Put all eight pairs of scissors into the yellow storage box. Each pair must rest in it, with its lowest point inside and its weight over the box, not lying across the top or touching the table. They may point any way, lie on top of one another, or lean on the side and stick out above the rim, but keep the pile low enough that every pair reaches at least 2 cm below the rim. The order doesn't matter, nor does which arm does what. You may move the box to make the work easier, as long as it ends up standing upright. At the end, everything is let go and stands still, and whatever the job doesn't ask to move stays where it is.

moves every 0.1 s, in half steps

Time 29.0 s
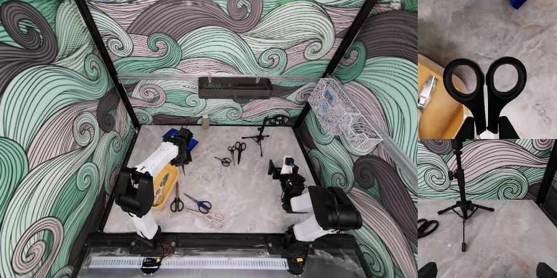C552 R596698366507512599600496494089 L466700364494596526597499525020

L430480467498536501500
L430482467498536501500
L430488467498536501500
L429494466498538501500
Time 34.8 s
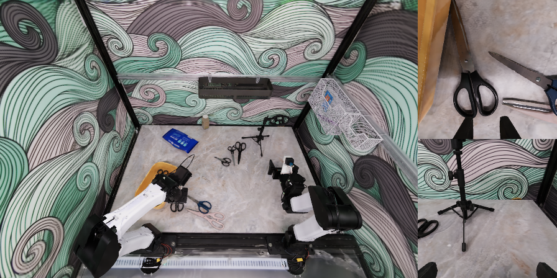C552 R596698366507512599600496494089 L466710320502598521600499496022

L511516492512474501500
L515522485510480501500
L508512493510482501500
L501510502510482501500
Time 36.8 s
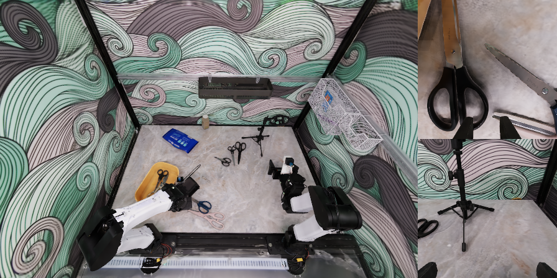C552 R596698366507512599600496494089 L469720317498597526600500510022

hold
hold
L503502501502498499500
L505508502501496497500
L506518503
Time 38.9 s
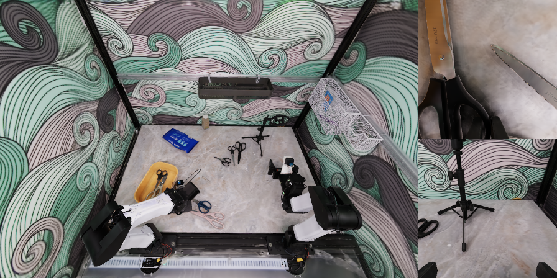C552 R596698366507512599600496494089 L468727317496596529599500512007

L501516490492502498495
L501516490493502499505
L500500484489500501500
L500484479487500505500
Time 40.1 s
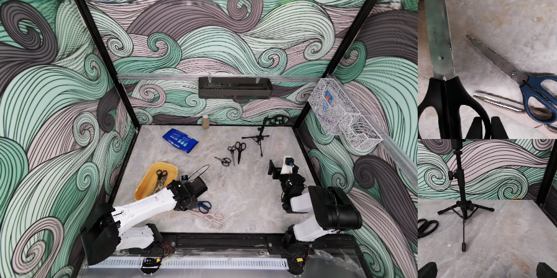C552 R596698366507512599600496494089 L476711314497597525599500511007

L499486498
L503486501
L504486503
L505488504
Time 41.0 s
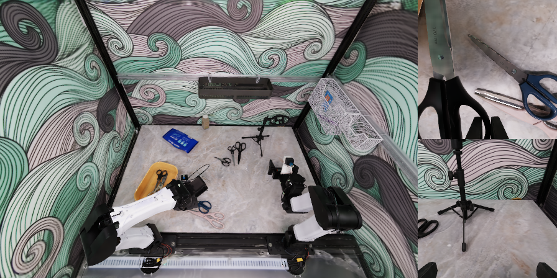C552 R596698366507512599600496494089 L476710314497597525599500511007

L496464502
L483444507502506499500
L468436508500512500500
L439452510497516504500
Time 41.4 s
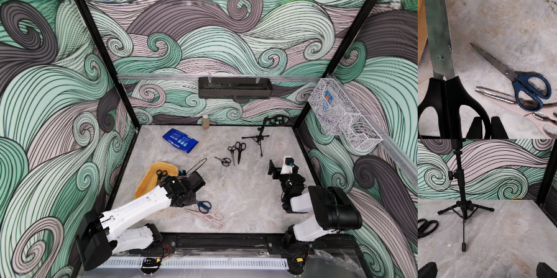C552 R596698366507512599600496494089 L475702316500596528599497511007

L424472511495520507500
L415494512493524508500
L416504513495528507500
L419510514494532506500
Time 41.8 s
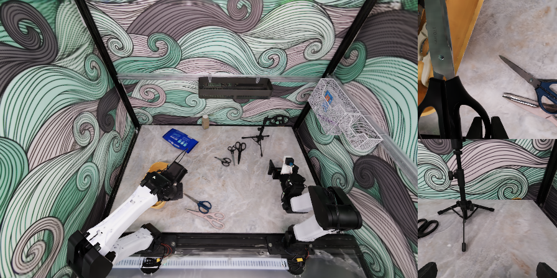C552 R596698366507512599600496494089 L460696320500596529600498508007

L423516514494534506500
L427518517493538504500
L430518517495538503500
L432518521497540499500
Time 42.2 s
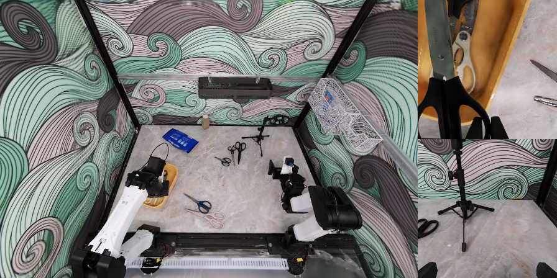C552 R596698366507512599600496494089 L445696323499596526600501502007

L436518525499540498500
L443532529499540498500
L449542532501540497500
L466562530504538498500
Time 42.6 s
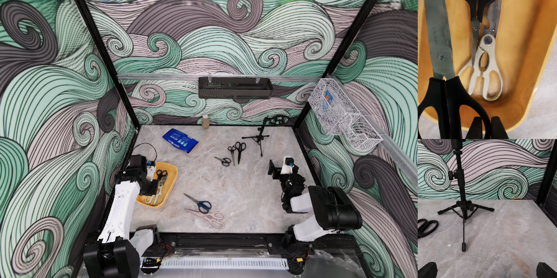C552 R596698366507512599600496494089 L433700325501597523600501492007

L478580523505536497500
L494586519505530497500
L500576521507522496500
L503562523510516497500
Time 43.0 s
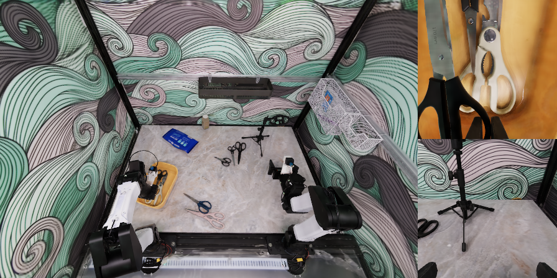C552 R596698366507512599600496494089 L431712325503598521598501480007

L503540523512510496500
L502536520509508495500
L502534517509506495500
L504540512504504495500
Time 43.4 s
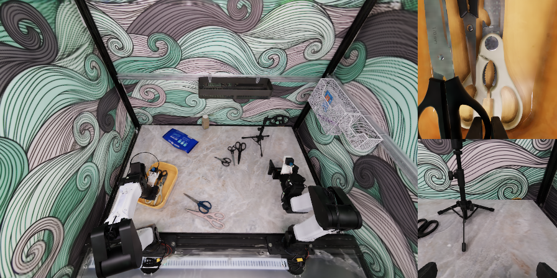C552 R596698366507512599600496494089 L431716327504597523598502478007

L506538506503504494500
L505532509504504495500
L505530509504504495500
L506530506504504495500
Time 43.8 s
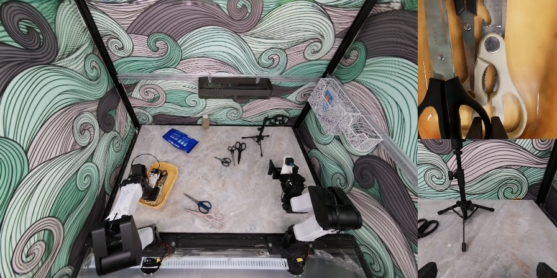C552 R596698366507512599600496494089 L431719327504597524598502478007

L505532504503504494500
L506528503502504495500
L506522503502504495514
L506516503502504495508
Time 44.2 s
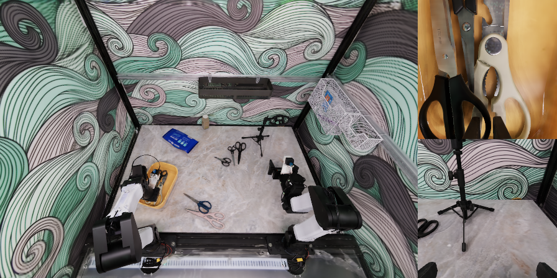C552 R596698366507512599600496494089 L431721328504597524598502478010

L507514501502504495500
L506516499502504495500
L508516498502504495500
L505514497
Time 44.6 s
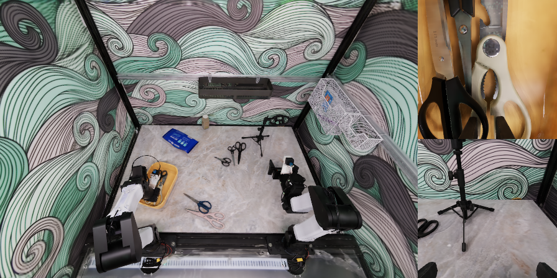C552 R596698366507512599600496494089 L431722328504597525597501477015

L504508500
L503502501
hold
hold
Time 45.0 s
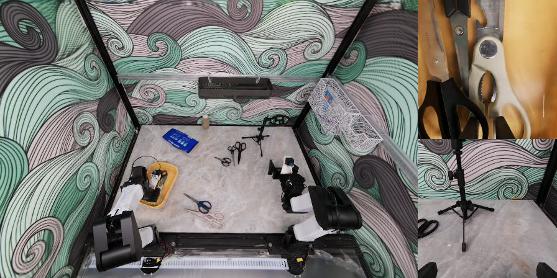C552 R596698366507512599600496494089 L431723328506597525597500476015

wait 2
L499486498
L499470498
L499438498
L497406504501500502500
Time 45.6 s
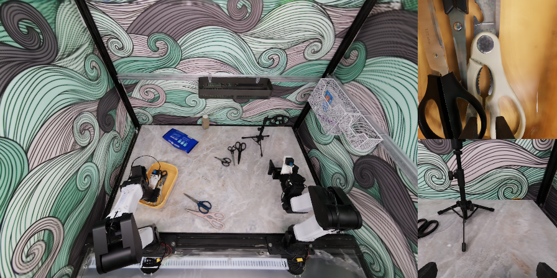C552 R596698366507512599600496494089 L432719328507597525597499476015

L501384506499502507507
L507382496494506510507
L520406487488506511512
L528430480486502512508
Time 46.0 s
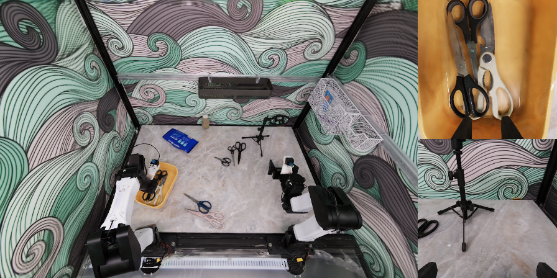C552 R596698366507512599600496494089 L433703331505596528596503472025

L542462482486500512512
L551482489489496513508
L552496499491494514512
L542502507495490512508
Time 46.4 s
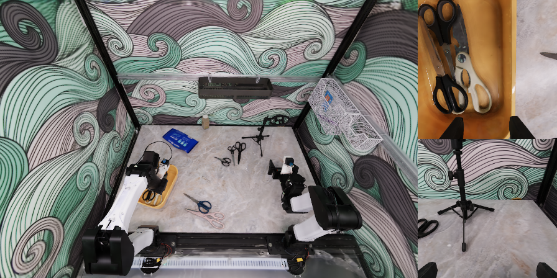C552 R596698366507512599600496494089 L443700330503598521594505465039

L530500513499488512505
L515494515503486510500
L511492517505488509500
L510492519505490509500
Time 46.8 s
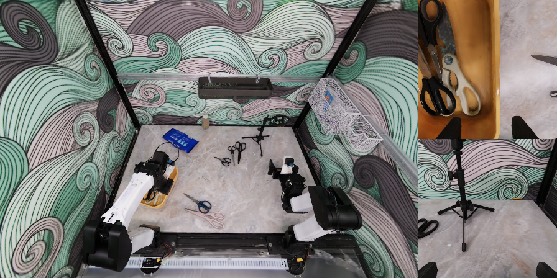C552 R596698366507512599600496494089 L448703329500598517594506467044

L513492520507492508500
L513490520507494508500
L511490521508494507500
L511490521507494508500
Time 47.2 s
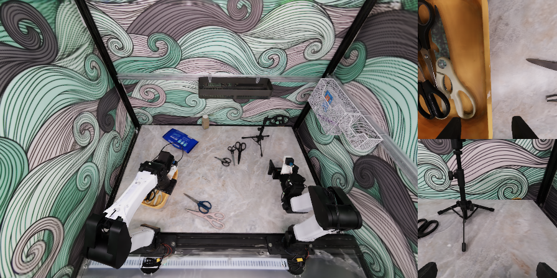C552 R596698366507512599600496494089 L451704330498599517594507466044

L511490521507494508500
L510490519507494508500
L503488519507494505500
L500486516507494505500
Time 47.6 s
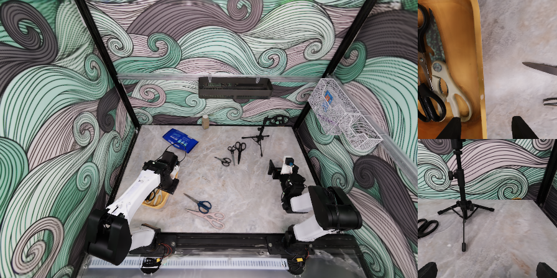C552 R596698366507512599600496494089 L453704330497599517594508466044

L497484515507494505500
L496484514507494505500
L496484514507496505500
L496484514507496505500
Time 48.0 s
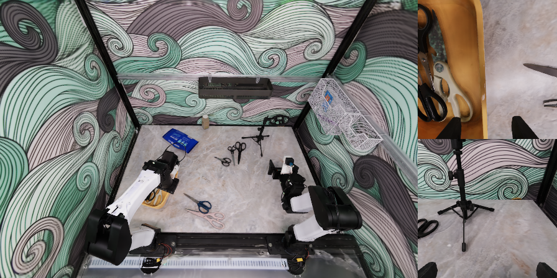C552 R596698366507512599600496494089 L453704331497598518594509468044

L498488513506496503500
L498492505
L498498501
hold
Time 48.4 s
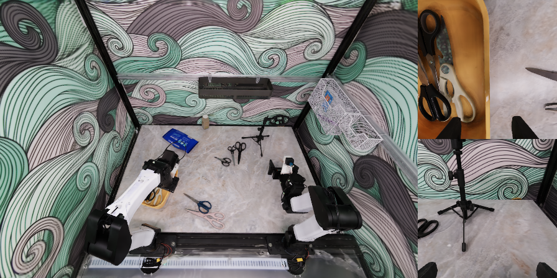C552 R596698366507512599600496494089 L453703332495598520595511469044

hold
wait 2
L500516504
L498532508
L497550511
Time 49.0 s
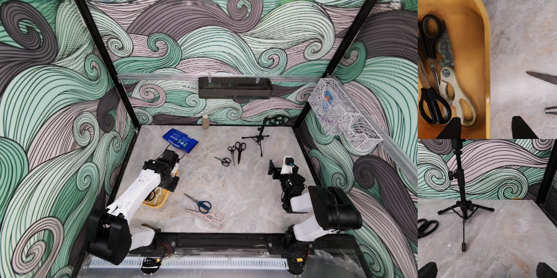C552 R596698366507512599600496494089 L453703333495598521595511470044

L495568507
L493572508
L493570513
L494558515
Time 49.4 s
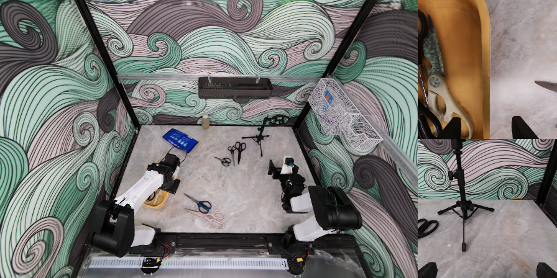C552 R596698366507512599600496494089 L452713335494598519595511470044

L495548512
L496532509502504499490
L496522502500504500490
L496518497498502501495
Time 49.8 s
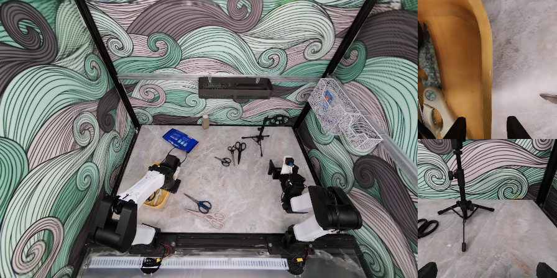C552 R596698366507512599600496494089 L453716337495597522595512470035

L493516492
L494518489
L493518488494502501500
L494516489494502501487
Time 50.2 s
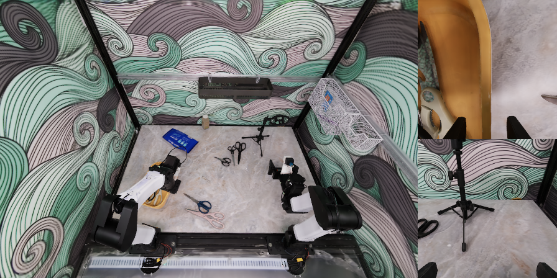C552 R596698366507512599600496494089 L453717337495598521595512470035

L494510494496502502487
L499504498500502500470
L499500498500502500477
L500500500500500500493
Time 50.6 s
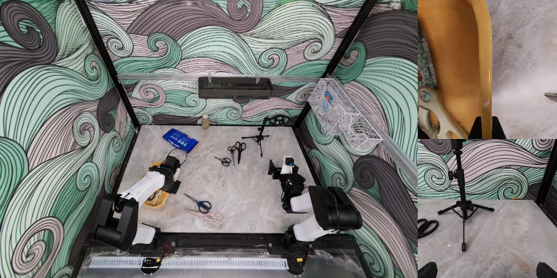C552 R596698366507512599600496494089 L452719336494598520594512469004

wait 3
L500486500
L499474498
L500454500
L499434503
L499420507
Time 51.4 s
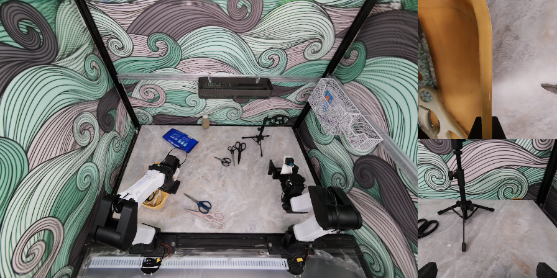C552 R596698366507512599600496494089 L452716334495599516594510468004

L499414512509500500497
L498432508509500500497
L496454505505500502497
L495470503
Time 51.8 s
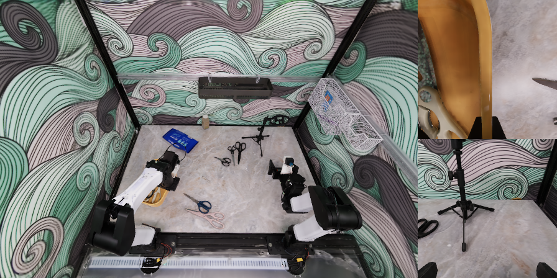C552 R596698366507512599600496494089 L452709335495598517594510468004

L498472508505498502497
L498472513509498500497
L501472518511498499497
L500474516511498499497
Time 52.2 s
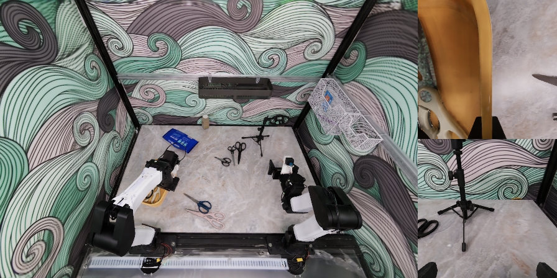C552 R596698366507512599600496494089 L452708335495598517594510468004

L499482512507498501497
L498490505
hold
hold
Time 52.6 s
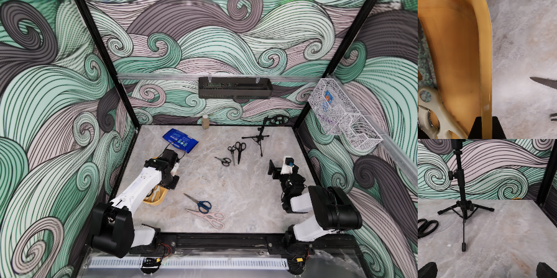C552 R596698366507512599600496494089 L452706336496598520594510469004

hold
hold
L516500500501512502497
L534500500500524500497
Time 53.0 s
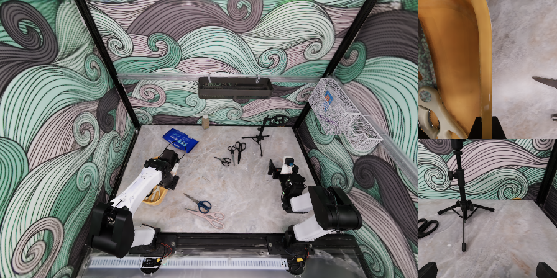C552 R596698366507512599600496494089 L452706336495598520594511469004

L555500497500538500497
L569500497500550500497
L574504499499554498497
L577506499499556498497
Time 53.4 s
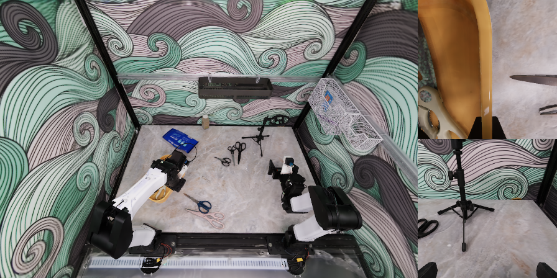C552 R596698366507512599600496494089 L460705335498598521586513451004

L580508500498558496497
L584508500498560496497
L585506502498560496497
L586506504500560496497
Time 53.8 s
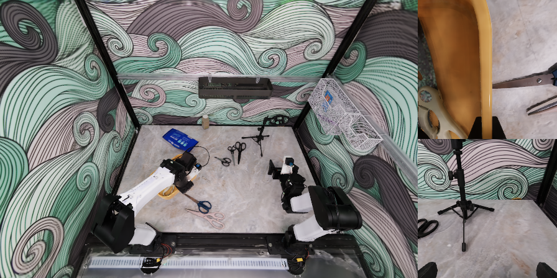C552 R596698366507512599600496494089 L471705334502598520569513429004

L587506501500560496497
L587506501499560494497
L589506500499560494497
L589506500499560494497
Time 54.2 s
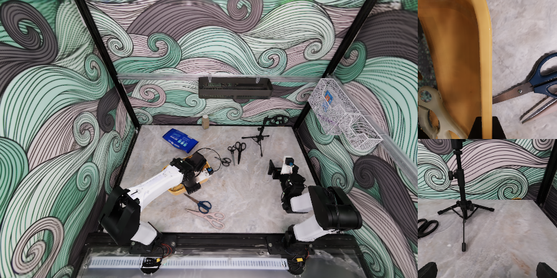C552 R596698366507512599600496494089 L483705333508598518544513411004

L589506497499562494497
L589506497497562495497
L591508496497562495497
L590508494497562495497
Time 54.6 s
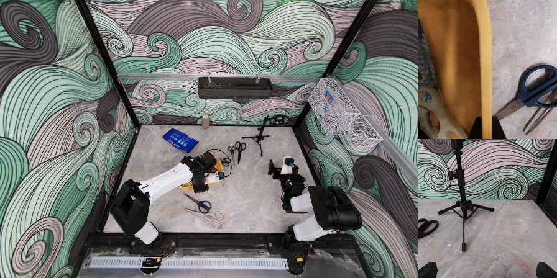C552 R596698366507512599600496494089 L493705333511598516521513403004

L587520492496562493497
L581530490496562493497
L561528492496546493497
L551534493498542492497
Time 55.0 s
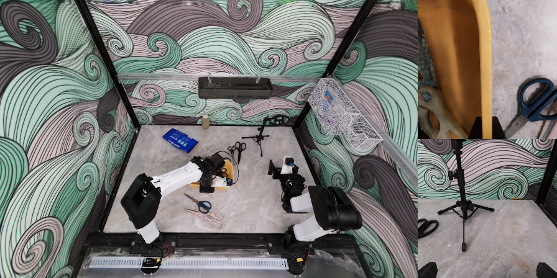C552 R596698366507512599600496494089 L503709333513598511493512401004

L544534497497540490497
L544538497497540490497
L537534493497532490497
L532532492497528490497
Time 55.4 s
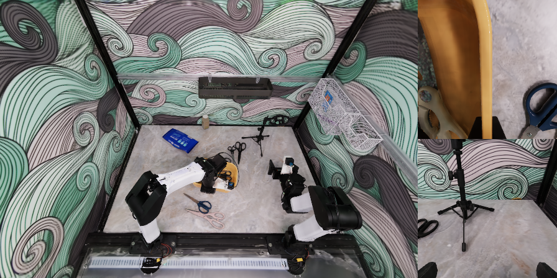C552 R596698366507512599600496494089 L505712334515598510480513403004

L527532490497524490497
L523538488493522492497
L521542484492520493497
L519542485492516493497
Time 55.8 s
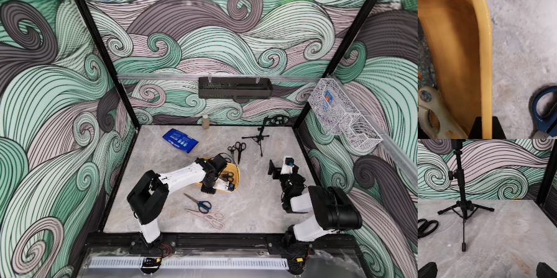C552 R596698366507512599600496494089 L506714334516598510473514405004

L517540486492512493497
L517536486492510493497
L517532486492508493533
L517526484493508492533
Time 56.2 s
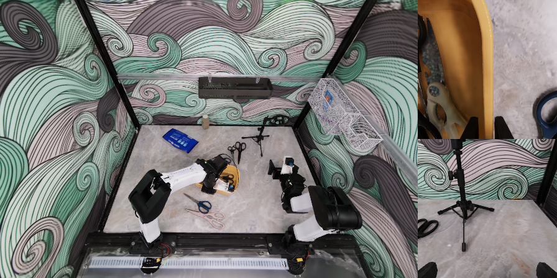C552 R596698366507512599600496494089 L507716335518598510472515405024

L513526482492508493522
L505528475489506497500
L503530471486506499500
L501526472486506499500
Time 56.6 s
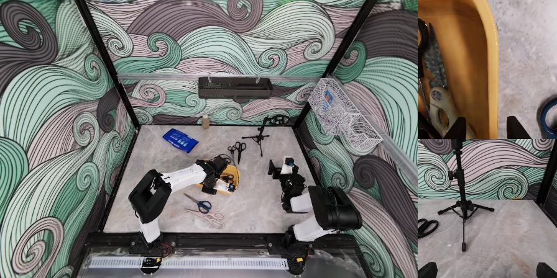C552 R596698366507512599600496494089 L508717335519598510471516405035

L504520478488506499500
L502516483491504500500
L501510490
L500504496
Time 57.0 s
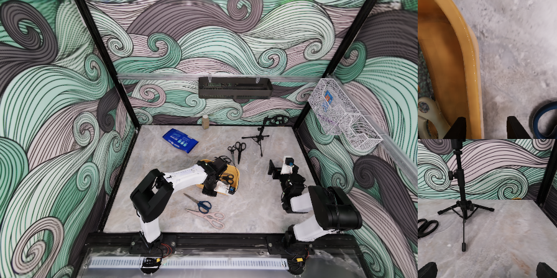C552 R596698366507512599600496494089 L509719332520598506469512406035

hold
hold
hold
R486504508491500500494 L496482502
R472508515483500502494 L496464500
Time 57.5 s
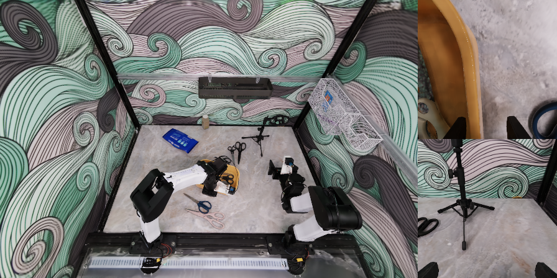C552 R596698366507513599600496494087 L509719332520598505469511406035

R455510526474500503490 L496434502500492500500
R449514532466502505493 L501406506502486499500
R461526525463504504500 L501400506504482498500
R460540522456506503493 L483398502504474498505
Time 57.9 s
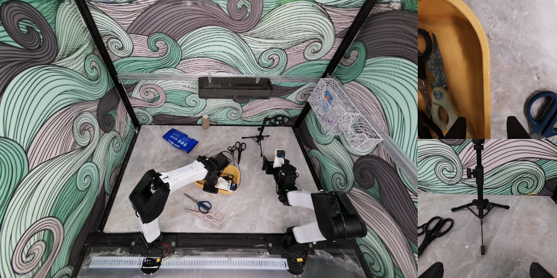C552 R586697372503524597600496498076 L510710333520598505473510404036

R455546522449506503494 L461402496500468500505
R442542527445504503491 L435418494500462500507
R440544528445504503494 L418432496501460502505
R442560522439506501490 L402452500501458502508
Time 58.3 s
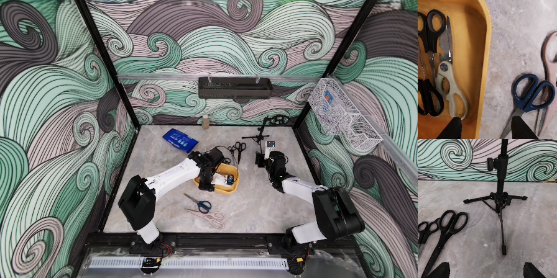C552 R575697380500542591600498501064 L503700331520598506487509401044

R443572517434506499493 L395474495499458503505
R442566515436506498490 L396488493497458504507
R443558513438506499493 L399488493499460503505
R444558510437504498490 L402484496501460502508
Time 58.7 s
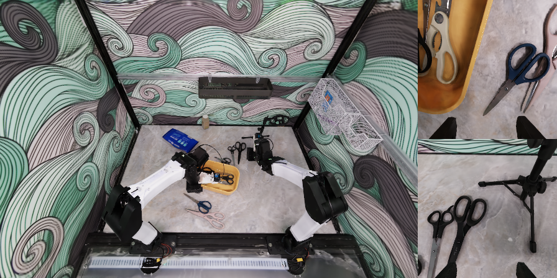C552 R563702387499564577600499502051 L487699330518598507506506400053

R443558508437504498494 L404484495501462502505
R441556505437502498491 L404486495501462502507
R438556499437500498494 L405488492501462502505
R436554496437500498490 L404488491500462500508
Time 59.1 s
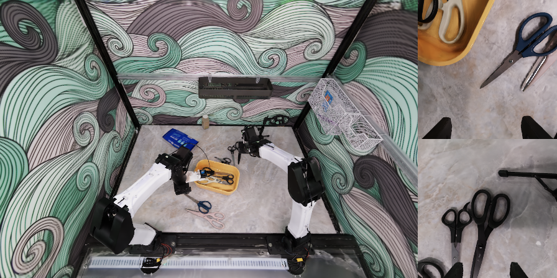C552 R552705395499580559600500502040 L472698330516598509524505403062

R438554495435500497493 L406488490500464500505
R439554492435500497500 L407488489500466500507
R442554486432498496500 L411490487497468499505
R468548465444500494500 L412492484497470499508
